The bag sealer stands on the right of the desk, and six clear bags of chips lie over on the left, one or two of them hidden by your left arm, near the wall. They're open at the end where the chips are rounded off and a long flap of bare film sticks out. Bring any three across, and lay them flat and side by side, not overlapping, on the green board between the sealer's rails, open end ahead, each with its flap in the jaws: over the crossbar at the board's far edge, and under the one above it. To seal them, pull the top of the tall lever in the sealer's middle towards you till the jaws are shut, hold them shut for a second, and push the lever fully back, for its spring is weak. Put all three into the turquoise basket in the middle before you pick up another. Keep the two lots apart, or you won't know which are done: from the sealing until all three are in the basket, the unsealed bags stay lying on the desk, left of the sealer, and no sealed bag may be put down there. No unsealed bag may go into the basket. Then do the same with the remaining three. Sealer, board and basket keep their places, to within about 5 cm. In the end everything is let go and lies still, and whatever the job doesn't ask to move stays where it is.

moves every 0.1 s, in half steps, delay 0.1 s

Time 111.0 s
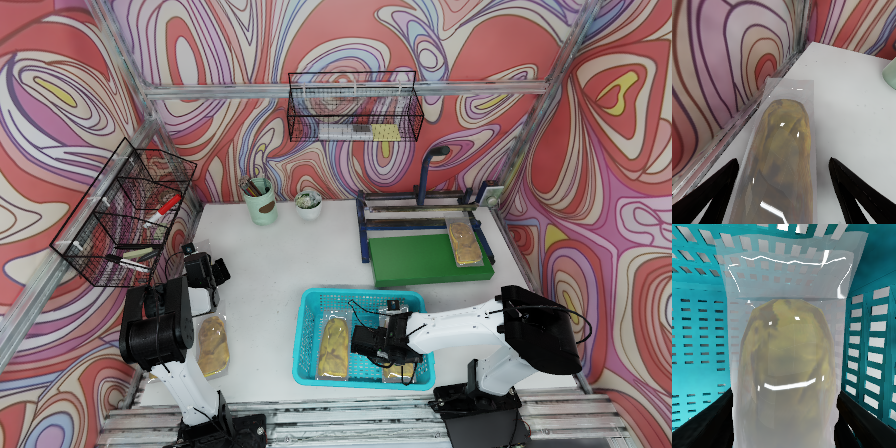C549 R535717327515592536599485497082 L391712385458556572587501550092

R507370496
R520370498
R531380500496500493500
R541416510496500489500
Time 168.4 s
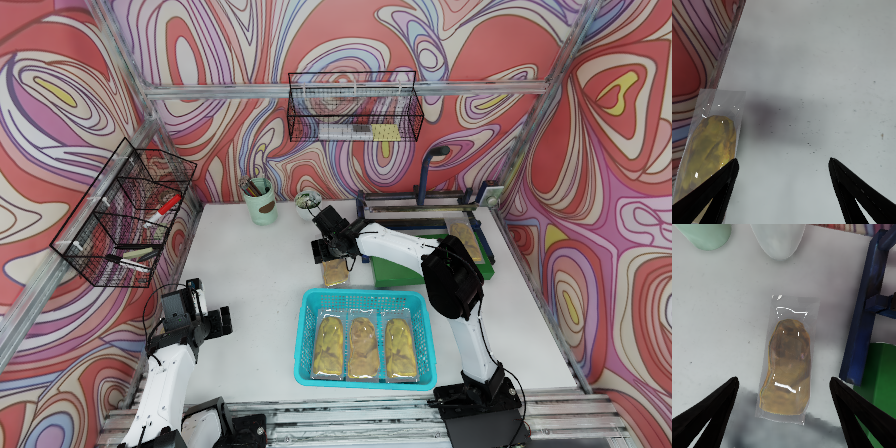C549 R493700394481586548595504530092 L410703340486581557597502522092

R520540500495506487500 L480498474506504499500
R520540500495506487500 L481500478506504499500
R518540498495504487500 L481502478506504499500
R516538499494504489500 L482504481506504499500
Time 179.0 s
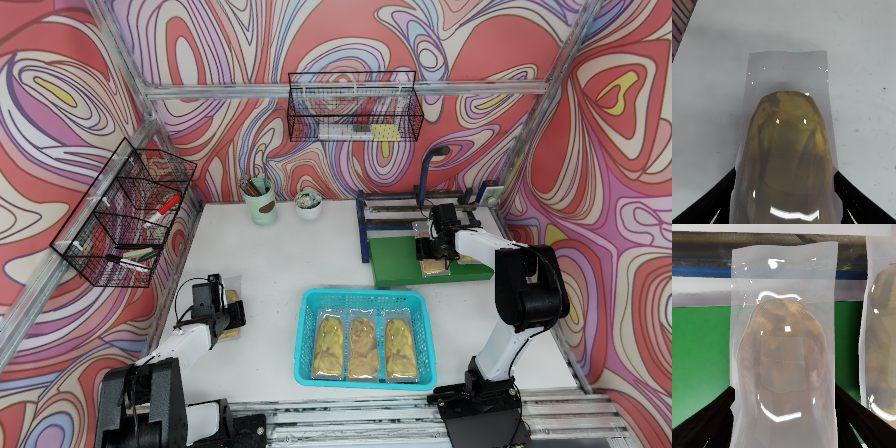C549 R571709399502590544600497501077 L418715353489582556598499521073

R494486546511496504490 L528466592511490504490
R496490517507496503490 L534466591509488502490
R495484515509498502490 L540470590507488503490
R495484515509498502490 L545474584504486501490
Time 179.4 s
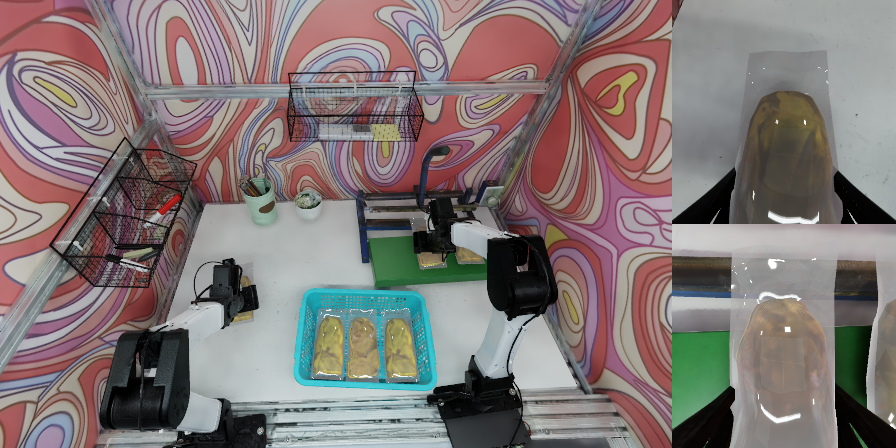C549 R571710405501589545600497502077 L426714364489582556598500520073

R495484515509498502490 L548478580504486501490
R495484515509498502490 L529482557505486503490
R495486515509498502490 L530484553505486503490
R495486515509498502490 L537484556503486503490
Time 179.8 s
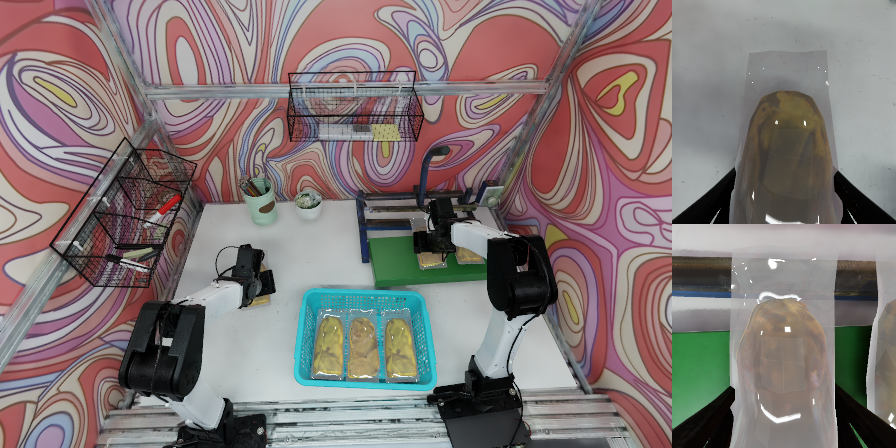C549 R571710405501589545600497502077 L436713374489582556598499522073

R495486515509498502490 L535484556503488503490
R497486515509498502490 L545484558505490503490
R499488513507498503490 L546486553505488503490
R500490510 L542488550505488503490
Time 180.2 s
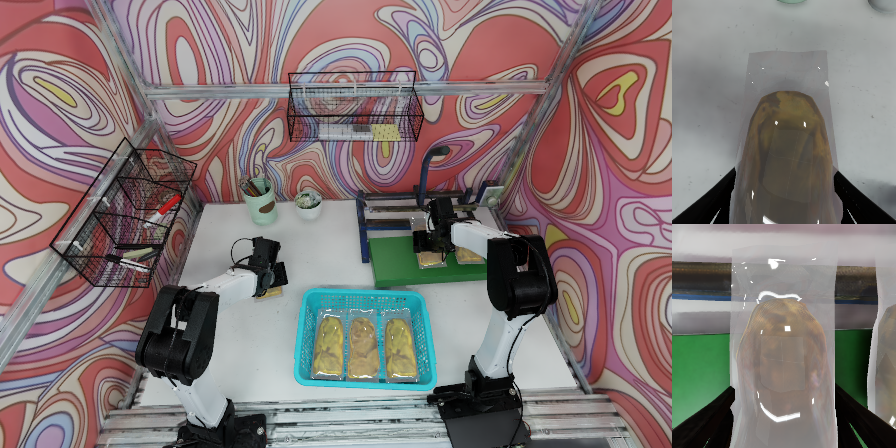C549 R570709405500589546600498503077 L444712380488583555597499523073

R501492506 L550488551505488503490
R503492503 L552488550505486505490
R503492503 L547488549505488505490
R502494502 L555490547507488505490
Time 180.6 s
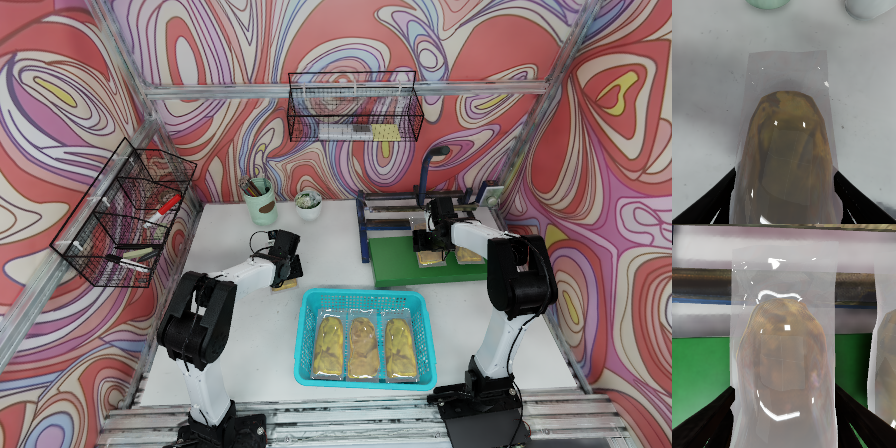C549 R570709406499588547600499503077 L455712386487583555597499525073

R500494502 L554492544507486505490
R500494502 L554490544508486507490
R500494502 L560490542508488507490
R500494502 L562490540508488507490
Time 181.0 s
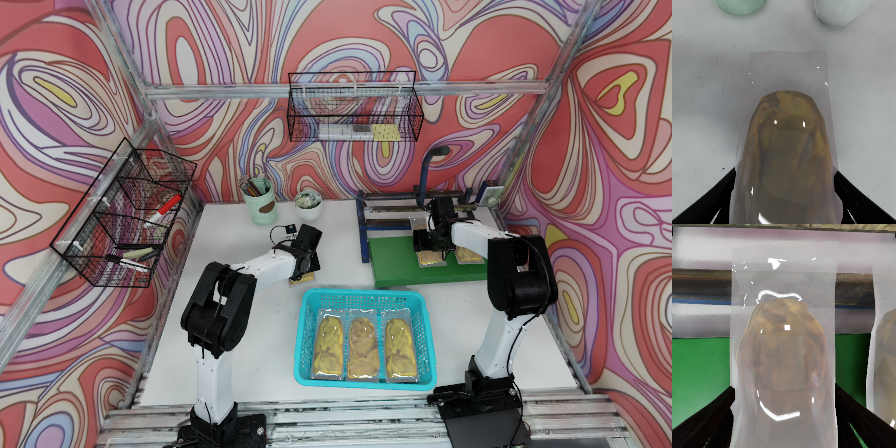C549 R570709406499588548600499503077 L467712391486582555597499526073

R500496500 L559492538508488507490
L563494536510488506490
L564496533510488508490
L562496534510488508490
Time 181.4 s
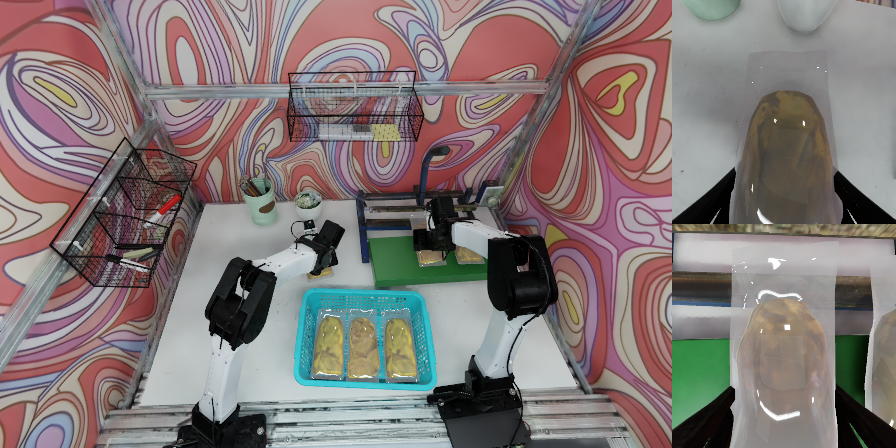C549 R570708407499588548600499503077 L481712396486581557596498527073

L539494528508488509490
L525502523508488509490
L517510521506488509490
L518514525508488509490
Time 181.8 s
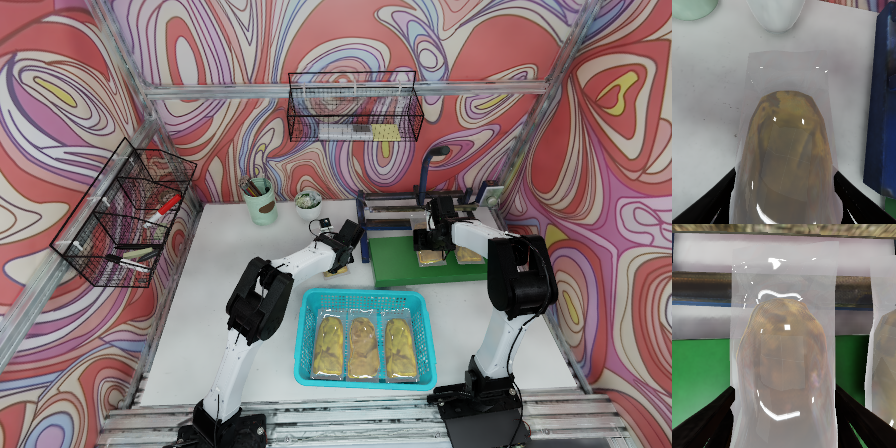C549 R570708407499588548600499503077 L491713398484579559596498528073

L517512521506490507490
L505514515506492507490
L497512515506492507490
L490512519508492507490
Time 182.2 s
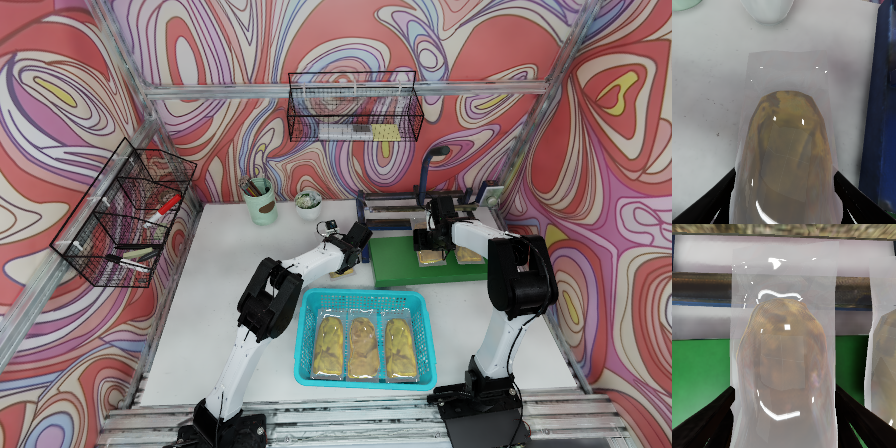C549 R570708407499588548600499503077 L495716399483579558595499530073

L490516519508494507490
L494516520507494505490
L494516520509494504490
L494518518509494504490
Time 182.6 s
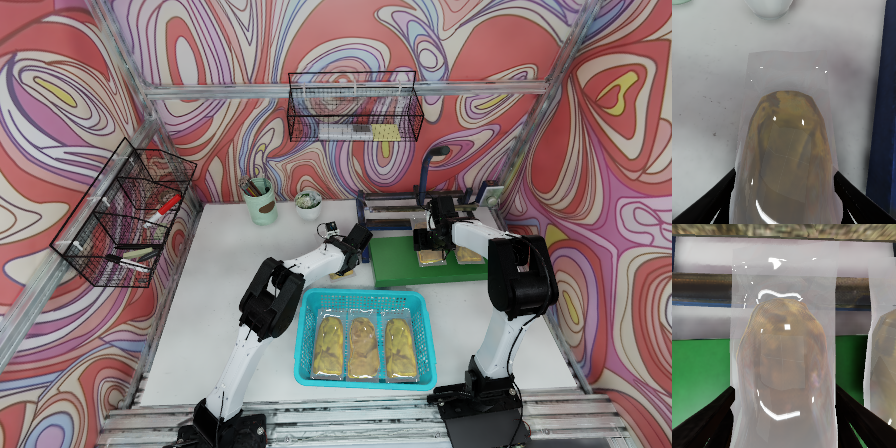C549 R570708407499588548600499503077 L495718399482579558595500530073

L494514518509494504490
L491512516508496507490
L491508514508496507490
L491508514506496507490
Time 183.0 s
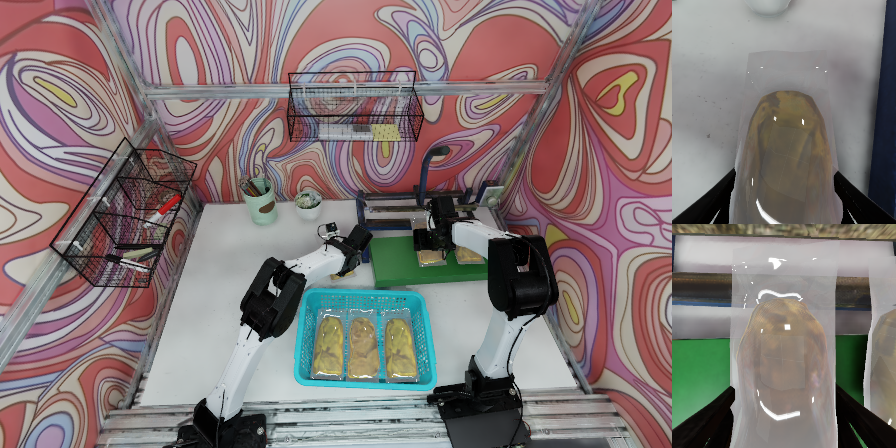C549 R570708407499588548600499503077 L495719400482579559595499531073

L490508512506496507490
L490508512506496507490
L492504512505496505490
L496498511505496503490
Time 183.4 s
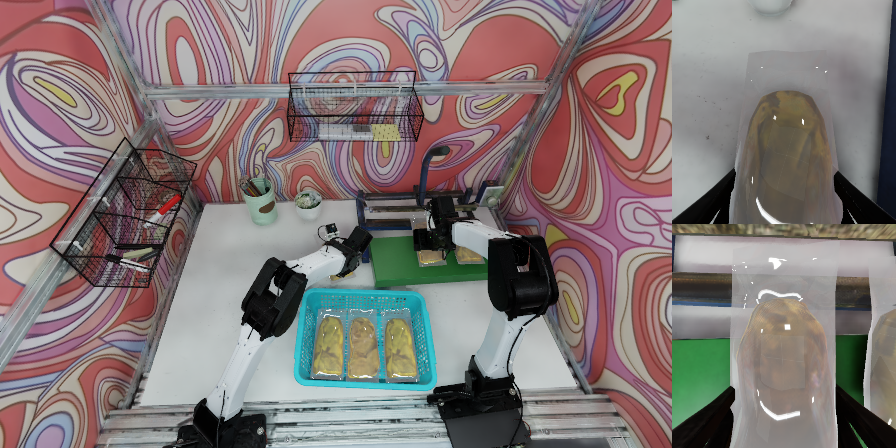C549 R570708407499588548600499503077 L494720400480578559595500532073

L497498507
L499498506
hold
hold
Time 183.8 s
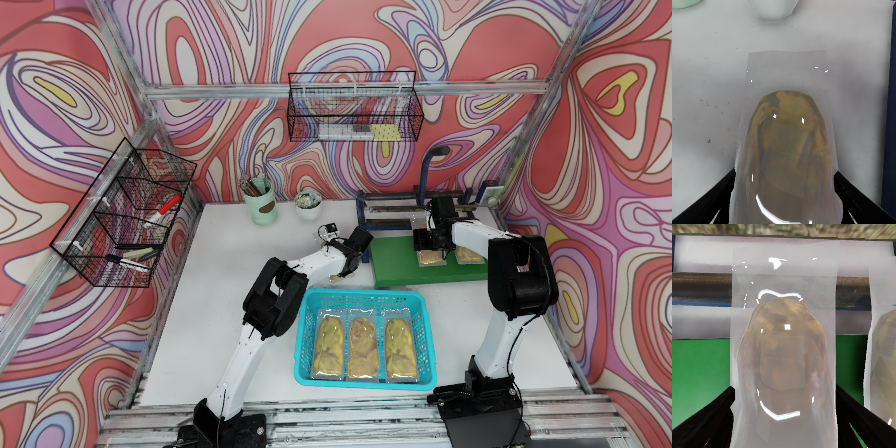C549 R570708407499588548600499503077 L494720401478576561595501532073

hold
hold
hold
R500500500500500500516 L500498498500500500521
R500500500500500500516 L500498498500500500521
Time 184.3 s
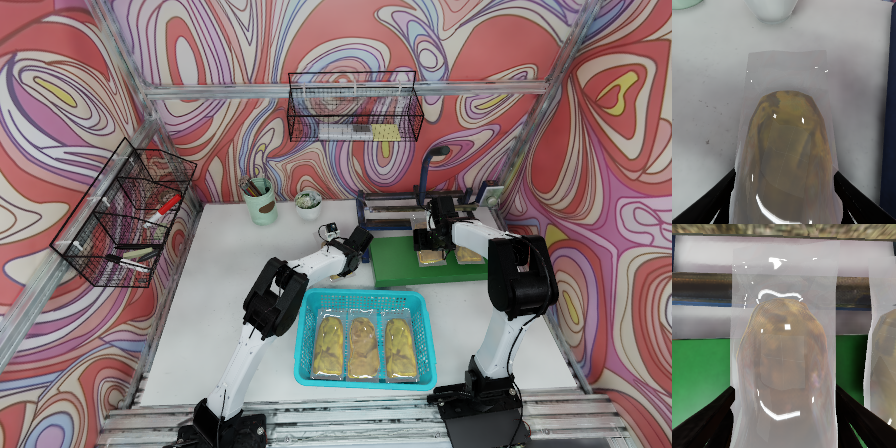C549 R570708407499588548600499503077 L494720401478576561595501533073

R500500500500500500515 L500500498500500500518
hold
hold
hold
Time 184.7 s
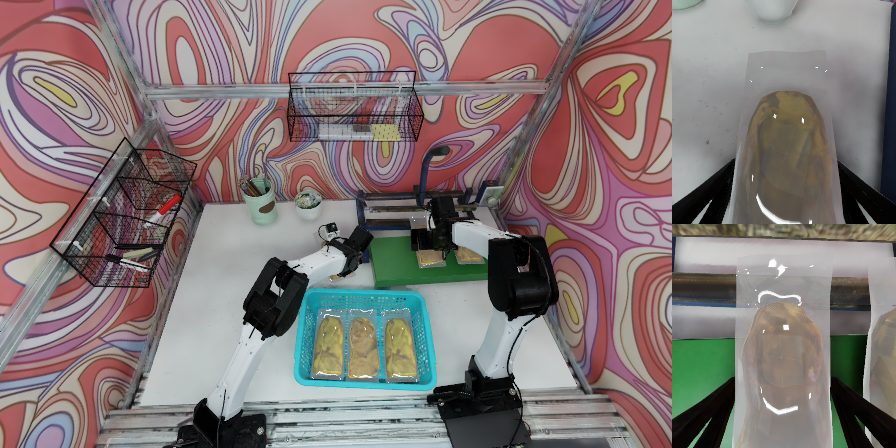C549 R570708407499588548600499503092 L494720401478576561595501533092

R499478496 L499474494
R501456494 L500450492
R494428491 L493420485498502498500
R489412488 L490388484
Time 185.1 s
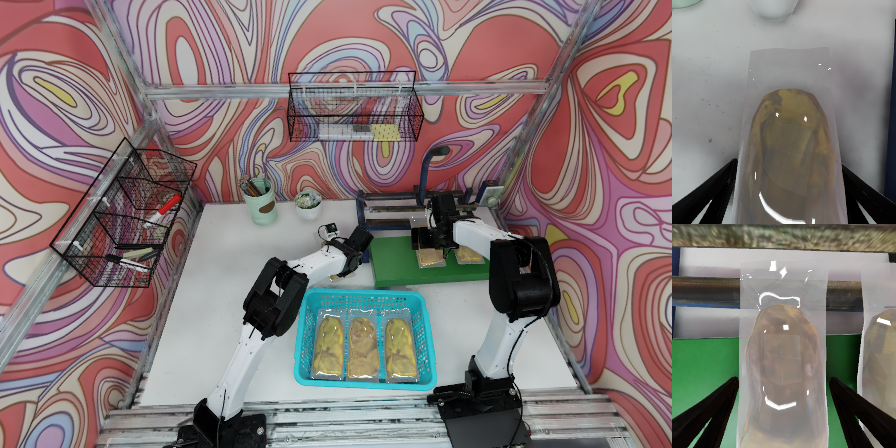C549 R570704406499587549600499503092 L493720401477577559594503533092

R472432484496496499500 L468380482496506493500
R458460478491496498500 L448388485492510491500
R458494476487496499500 L450422486490512492500
R450512478485496497500 L430458478485514495500
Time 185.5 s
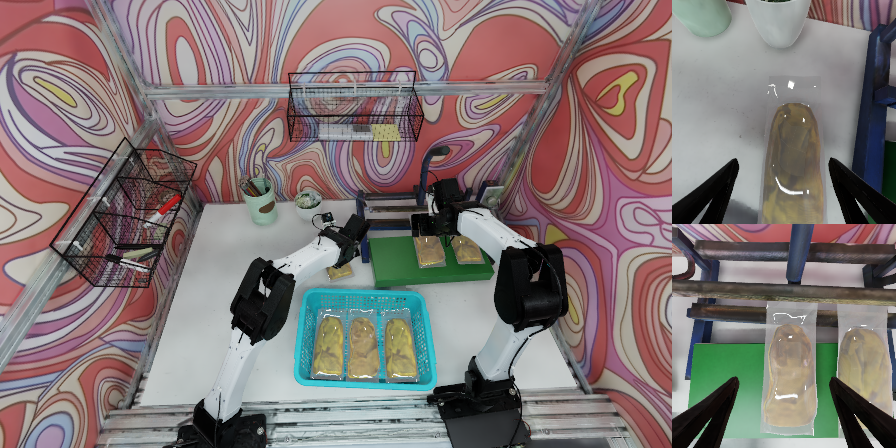C549 R566690407497585552600500506092 L490705399480578560595500532092

R448516485489498496500 L424482471479518498500
R449516493491500498500 L436488467479520498500
R440524495491498498500 L437470473485520495500
R440532495489500496500 L436462469488522492500
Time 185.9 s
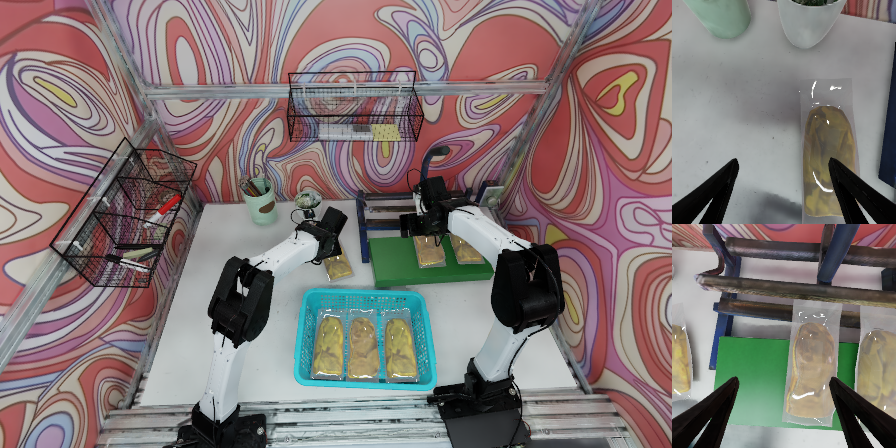C549 R557688405494586551599500511092 L477703397482583553596503528092

R448536497489500494500 L444464469488520492500
R441540494489500494500 L440466468490522492500
R438542495489500494500 L439470466490522494500
R446542495490502494500 L449478462489522494500
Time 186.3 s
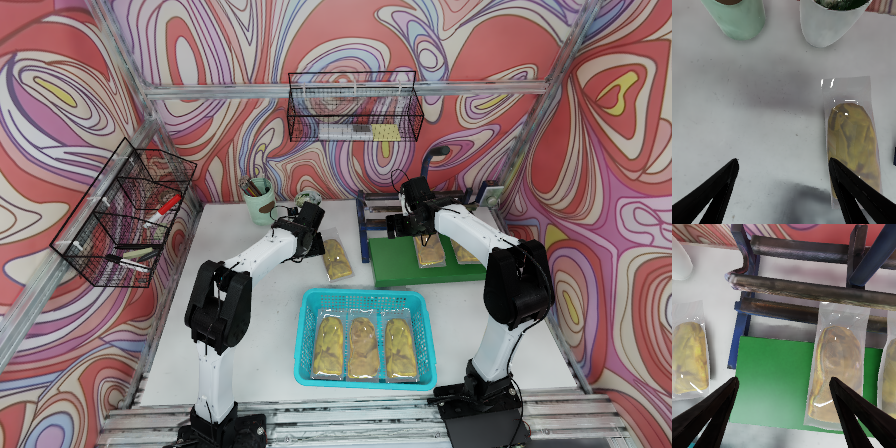C549 R546689405492587549599501515092 L466699394487586549597502523092

R440546495490500494500 L447474464492522493500
R435550494490500494500 L444472461492522493500
R444548498493500495500 L452478459493520495500
R438550495493500495500 L451474462493520495500
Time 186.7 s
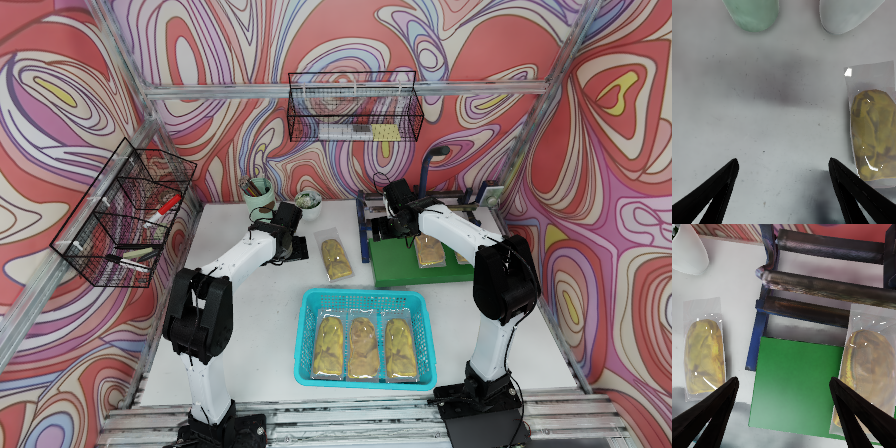C549 R535691404490587548598501519092 L455697389490589545598502517092

R435552494495500495500 L450478458493522495500
R438546499497500495500 L456484456493522495500
R430546497497500495500 L472486467495518495500
R426546498497500495500 L496488480497514495500
